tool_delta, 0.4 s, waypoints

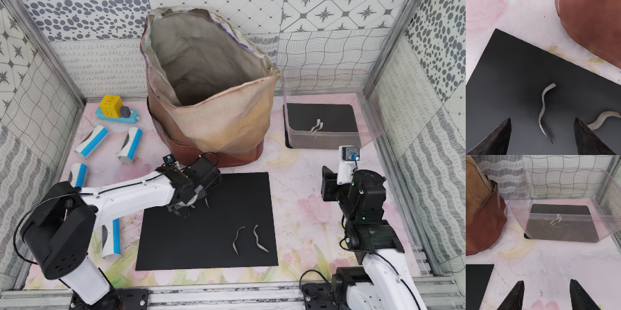R 252 671 382, -3 43 90, 100 0 3, 43. L -172 787 378, -23 87 44, 89 0 45, 66. Camera 850, -2 84 54, 100 3 0

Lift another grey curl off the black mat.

R500500500500500500501 L498499501503500499501
